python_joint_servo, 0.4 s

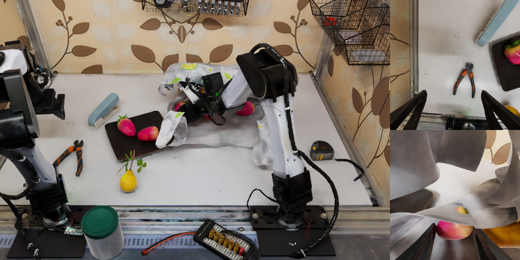R joints 26 120 61 26 -19 -12, 438 -19 36, 55 65 -52, 76 -65 -1, 60. L joints 20 72 60 -60 6 16, 252 381 151, 32 2 -95, 7 -100 0, 92. Camera -521 -55 756, 76 0 -65, 0 -100 0
right.servo_j([0.458, 2.101, 1.058, 0.446, -0.334, -0.210])
right.gripper.move(0.060)
left.servo_j([0.356, 1.253, 1.050, -1.054, 0.099, 0.272])
left.gripper.move(0.092)

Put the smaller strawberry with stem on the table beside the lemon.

right.servo_j([0.487, 1.884, 0.664, 0.659, -0.130, -0.064])
right.gripper.move(0.056)
